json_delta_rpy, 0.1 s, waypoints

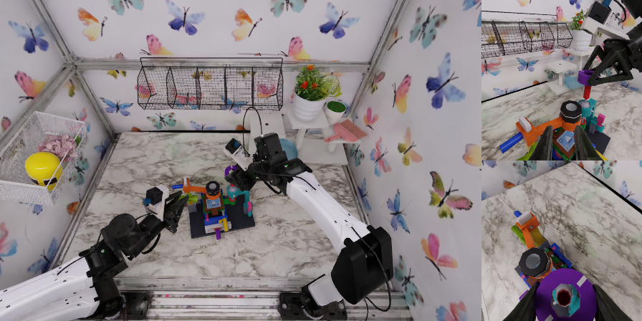R 333 -58 260, 40 67 -63, 84 -54 -5, 52. L 234 93 271, 82 -56 -5, -56 -83 0, 25. Camera -125 -75 881, 63 -1 -77, 0 -100 1

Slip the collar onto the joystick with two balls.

{"right": {"position": {"x": -2.0, "y": 2.0, "z": -16.0}, "rotation": {"roll": -5.3, "pitch": -0.8, "yaw": -1.1}, "grip": 0.11}, "left": {"position": {"x": 0.0, "y": -0.1, "z": 0.6}, "rotation": {"roll": -0.1, "pitch": 0.1, "yaw": 0.1}}}
